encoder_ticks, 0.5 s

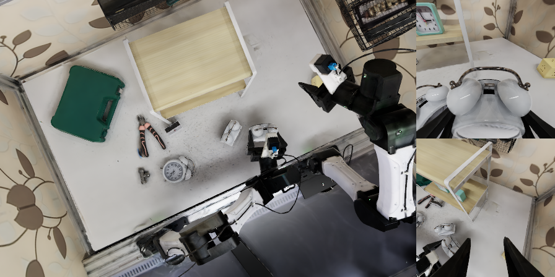R joints -9 62 88 -70 -22 -25, 267 -284 350, 72 26 -65, 39 -92 6, 49. L joints -88 120 70 11 -60 -31, 187 -162 98, 89 -33 -32, -36 -93 -4, 84. Camera 203 41 1104, 5 -3 -100, -43 -90 0
1942,2759,3053,1253,1801,1769,49,1051,3412,2840,2175,1364,1691,84

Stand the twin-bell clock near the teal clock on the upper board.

1942,2759,3053,1253,1801,1769,49,1080,3288,2885,2002,1348,1665,42
